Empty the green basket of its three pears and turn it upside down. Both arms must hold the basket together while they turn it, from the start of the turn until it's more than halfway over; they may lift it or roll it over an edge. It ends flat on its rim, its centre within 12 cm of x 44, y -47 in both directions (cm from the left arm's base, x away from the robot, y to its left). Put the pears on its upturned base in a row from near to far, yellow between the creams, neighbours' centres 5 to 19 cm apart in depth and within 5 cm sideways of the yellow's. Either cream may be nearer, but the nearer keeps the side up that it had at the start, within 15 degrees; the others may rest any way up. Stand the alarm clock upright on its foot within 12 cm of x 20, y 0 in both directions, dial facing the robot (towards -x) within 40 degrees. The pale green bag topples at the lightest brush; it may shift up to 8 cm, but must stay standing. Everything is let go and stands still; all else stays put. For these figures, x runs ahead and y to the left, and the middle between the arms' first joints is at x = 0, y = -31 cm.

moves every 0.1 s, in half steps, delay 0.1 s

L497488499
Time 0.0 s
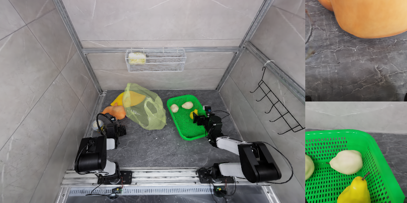C550 R586689378491527596599497510094 L433719363486564576598498520093

L497478497497498499500
L492450496494494494500
L489426499488490489500
L485412501480482484500
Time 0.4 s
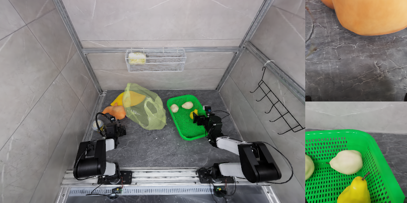C550 R586689378491527596599497510094 L433714362486566574598497521093

L485420488469476477500
L486442471456472470500
L484454459449470469500
L473468458449470467500
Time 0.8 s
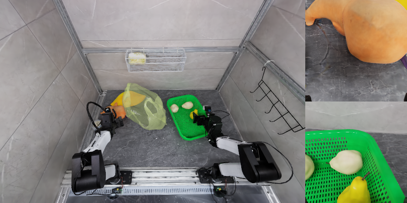C550 R586689378491527596599497510094 L430697365485574566594490533093

L463478464449470467500
L449500469446470465500
L443506475448472465500
L439504481452474463500
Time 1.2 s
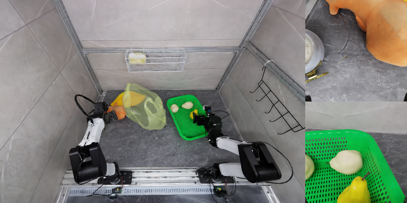C550 R586689378491527596599497510094 L418692366488589543584486553093

L439498482456474464500
L444496485459476465500
L454494484462478468500
L470498480467482471500
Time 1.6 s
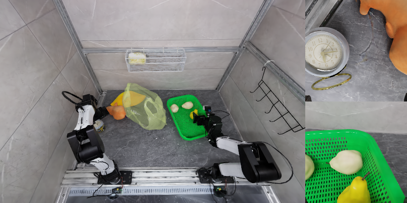C550 R586689378491527596599497510094 L406691368495596528575486565093

L480498477470486474500
L486498477475488477500
L487496481478488480500
L490498482481490481500
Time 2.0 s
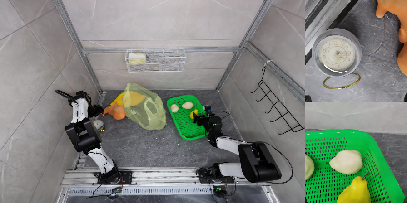C550 R586689378491527596599497510094 L401690368501598518569486571093

L494500483482492483500
L497500486485492486500
L497500486485492488500
L496498487487492487500
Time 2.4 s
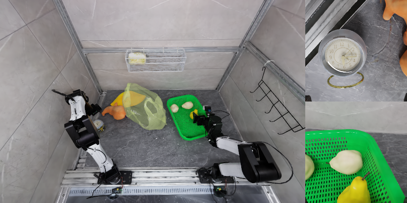C550 R586689378491527596599497510094 L399690368505599513567487574093

L490498489487492487500
L494500487490494489500
L502502487490494491500
L508502487492496490500
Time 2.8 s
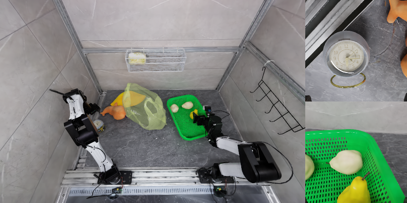C550 R586689378491527596599497510094 L396689368506599510564488576093

L509502490493498492500
L508502491496498493500
L506502492496498493500
L504502494496498495500
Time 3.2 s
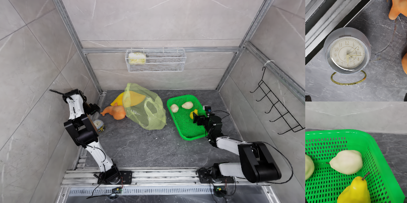C550 R586689378491527596599497510094 L397689367508599509564488576093

L503502495
hold
hold
hold
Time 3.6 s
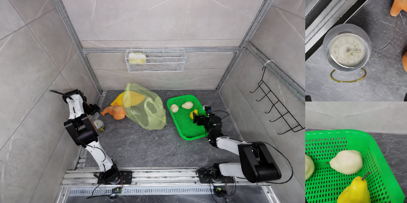C550 R586689378491527596599497510094 L397690367510599508563488576093

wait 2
L497520499492500494500
L495540497485502488500
L491568499476504479500
L492586494470504472500
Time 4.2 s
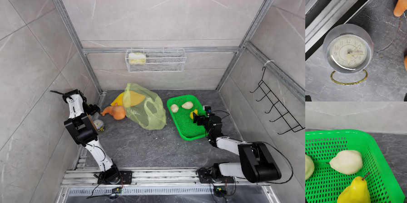C550 R586689378491527596599497510094 L396695367514599502562489578093

L497562491478506478500
L504554488484506482500
L509542489489508487500
L507534496492508490500
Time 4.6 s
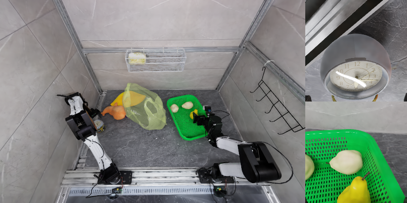C550 R586689378491527596599497510094 L395705367524597492561492579093

L505542496493506492500
L504542499496504495500
L504536501
L504536501
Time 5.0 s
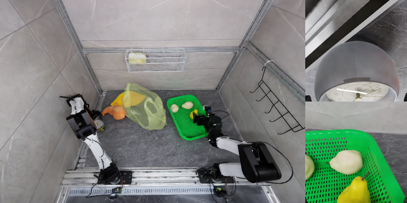C550 R586689378491527596599497510094 L395711366526596489562492578093

L504528501
L503526501
L504528501
L506532498
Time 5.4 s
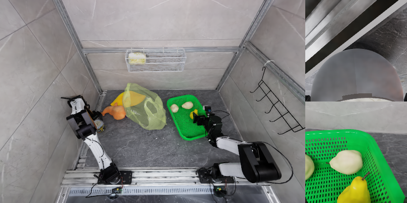C550 R586689378491527596599497510094 L395713367526596490562492578093

L508534497
L506534498
L506528498
L506522500
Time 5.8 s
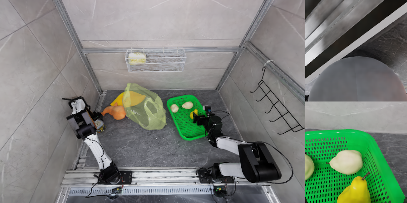C550 R586689378491527596599497510094 L395716367526596490562492578093

L508518497
L508514497
L507514496497504497500
L508514497
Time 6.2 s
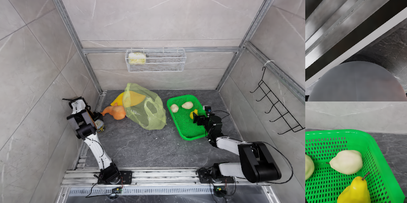C550 R586689378491527596599497510094 L395717367526596490562492578093

L508512497
L508508497
L504502499
hold
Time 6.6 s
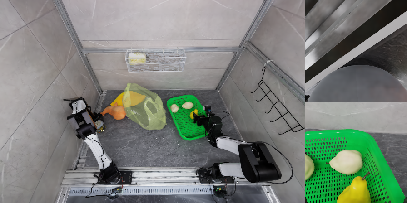C550 R586689378491527596599497510094 L395718366527596488562492578093

hold
hold
L500498500500500500460
L500500500500500500460
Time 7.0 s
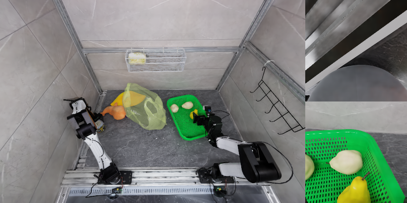C550 R586689378491527596599497510094 L395718366527596488563492577083

L500498500500500500460
L500498500500500500460
L500500500500500500460
hold
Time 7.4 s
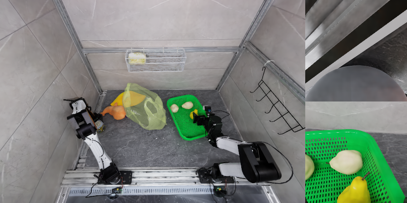C550 R586689378491527596599497510094 L395718366527596488563492577083

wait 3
L501486497503500501490
L504474492
L507458489514508504490
L510442486523514507490
L509432490535520511490
L499424504548522518490
L498430513558524521490
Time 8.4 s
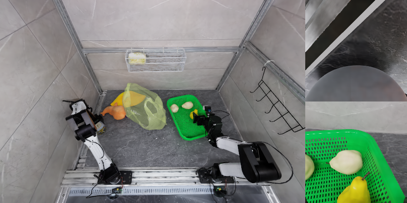C550 R586689378491527596599497510094 L400715362526596493569486571083

L498440513560524520490
L504452513560526520490
L508460516561526519490
L511462520562528521490
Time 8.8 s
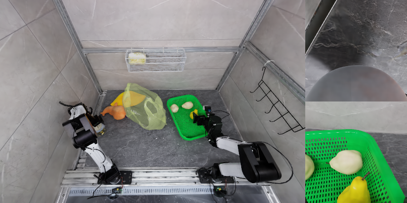C550 R586689378491527596599497510094 L404711357521597514579475556083

L510460522565528523490
L508456525567528524490
L507454527569526523490
L508452529569528523490
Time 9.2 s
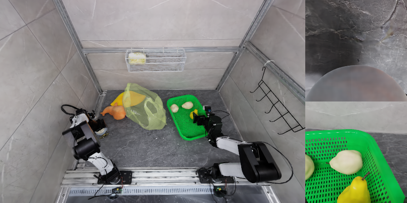C550 R586689378491527596599497510094 L410711353519593533586468540083

L508452531569528523490
L510450530570528525490
L512448530570528525490
L513448527570530525490
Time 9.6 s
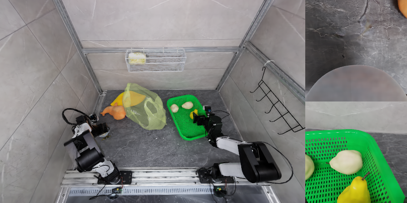C550 R586689378491527596599497510094 L415710351518583552592466522083

L515450525569530523490
L518450521569532523490
L521452518567532524490
L525452517567532524490
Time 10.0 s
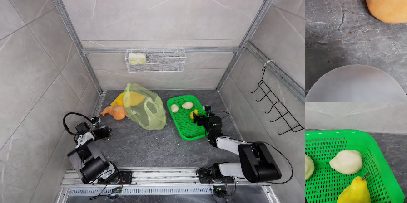C550 R586689378491527596599497510094 L418709350520571567595468505083

L526452514565532524490
L527454510565532524490
L526456508565532524490
L520464508565532524490
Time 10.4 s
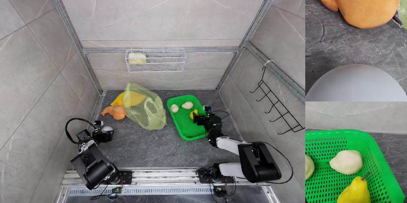C550 R586689378491527596599497510094 L423708348526555580596475486083

L516472509566532526490
L510482509556528523490
L506488506546522523490
L503492503534516520490
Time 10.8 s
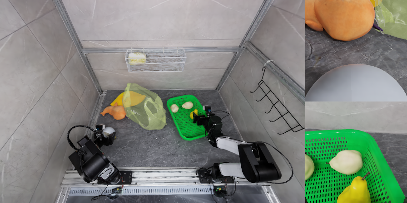C550 R586689378491527596599497510094 L426709348534534587594487468083

L503498501527510516490
L500498500519506513490
L499502498512502511490
L501506496507500508490
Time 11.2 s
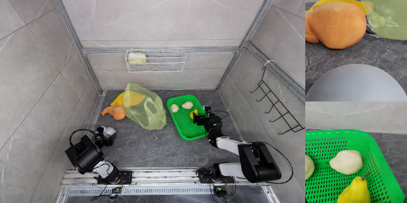C550 R586689378491527596599497510094 L426709348537528589593494463083

L500512494504498505490
L500512494
L498512494
L498512494
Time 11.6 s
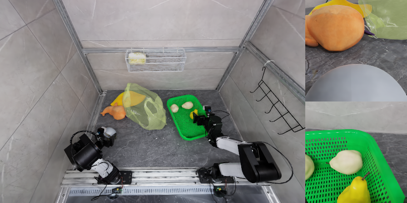C550 R586689378491527596599497510094 L427709348538526589592497462083

L498512494
L498512494496496501490
L498510494496496499490
L498510494496496499490
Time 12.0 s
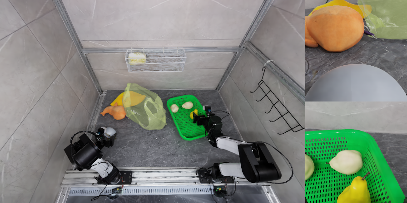C550 R586689378491527596599497510094 L427709348538525589592498462083

L497510497496496499490
L499510496495496497490
L499510496495496497490
L499510496495496497490
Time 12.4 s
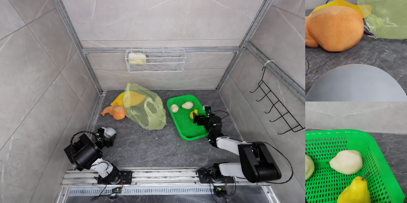C550 R586689378491527596599497510094 L427709348537525589592498462083

R511500496494498500477 L499510498495496497514
R522500490486494503477 L499510498495496497511
R540498482474490504487 L492482503495496497510
R552490480466484505500 L485436513
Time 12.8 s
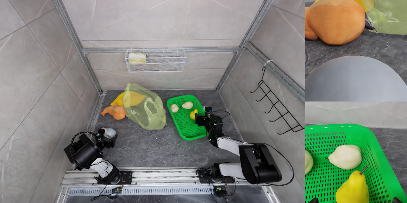C550 R590691377491533594599499510071 L427713346535530589593493465092

R549494475460480505500 L483396518508504506500
R536512469454474507500 L489382516510504505500
R520528464456474506500 L500402506504504499500
R513534462456474508500 L530422501499510492500
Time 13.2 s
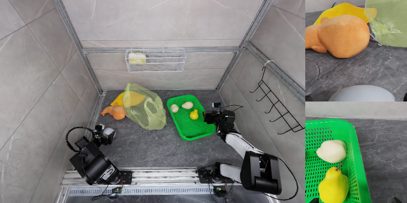C550 R601687376487547588599502514071 L424699349533529590594499465092

R513532464459476510500 L552428499496516487500
R516526467461478509500 L568424500498520488500
R508532474463478508500 L580428500498524488500
R497538478465478508500 L586436499496526487500
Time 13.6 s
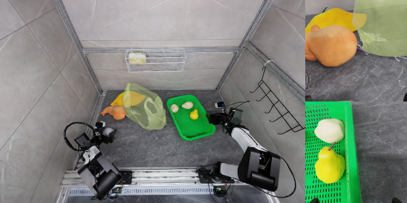C550 R606690373480561577598508519071 L433691348541530586591492459092

R487548481465478510500 L590444497495526485500
R488536483473484509500 L561452499499520490500
R490534489481488506500 L561452494499520492500
R490534495487490506500 L566448490499522492500
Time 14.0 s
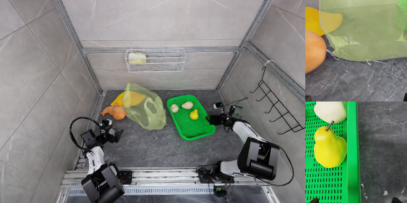C550 R606698371473572564596514525071 L446689345554534577584480450092

R491540499489492506500 L584442486501526491500
R492528501493492504500 L563444492504520492500
R492520503499494503500 L558448485502518493500
R491516505501494504500 L563448479499520492500
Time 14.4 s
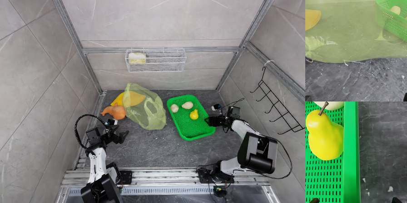C550 R606702371471574560595516525071 L455687343562535570578474444092

R491520505 L578442469499526492500
R492522501 L558444478504520492500
R491516497 L554448473502520493500
R491508497 L558450466499522492500
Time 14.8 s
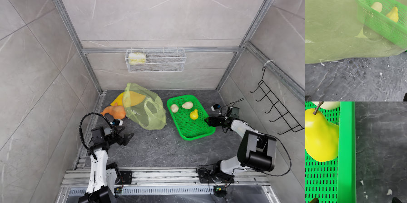C550 R606704372471574561595516525071 L465684338570536561571467438092

R491506497 L573446452499528492500
R491506497 L554448465504520492500
R492508496 L550450460502518493500
R494506496 L551452451499520492500
